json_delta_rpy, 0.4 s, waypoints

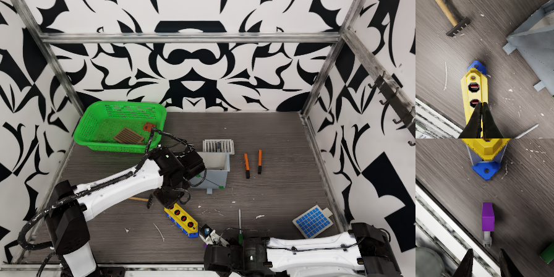R 60 -101 59, 29 30 -91, 71 -70 0, 27. L 225 53 130, 12 11 -99, 72 -70 1, 0. Camera -108 -57 884, 62 -1 -79, -1 -100 1

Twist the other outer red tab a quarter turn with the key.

{"right": {"position": {"x": 11.4, "y": 8.9, "z": -41.9}, "rotation": {"roll": 0.4, "pitch": -1.1, "yaw": -0.3}, "grip": 0.31}, "left": {"rotation": {"roll": 0.1, "pitch": -0.1, "yaw": 0.1}}}
